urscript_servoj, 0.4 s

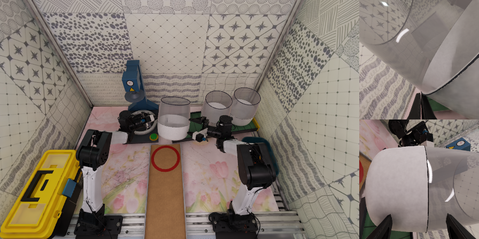R joints 5 103 52 39 -64 -73, 413 -120 189, 36 93 -9, 48 -10 87, 74. L joints -12 129 75 54 56 38, 506 58 162, 39 -92 1, -72 -31 -61, 3. Camera -110 -44 889, 63 -2 -77, -2 -100 1
servoj([0.0811, 1.8025, 0.9125, 0.6886, -1.1193, -1.2708]) # right
rq_move(50) # right
servoj([-0.2113, 2.2446, 1.3075, 0.9480, 0.9693, 0.6680]) # left
rq_move(247) # left

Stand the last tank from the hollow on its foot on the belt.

servoj([0.1237, 1.9457, 0.8635, 1.1606, -0.8361, -1.5441]) # right
servoj([-0.2845, 2.4314, 1.5555, 1.0153, 1.0869, 1.0172]) # left
rq_move(244) # left
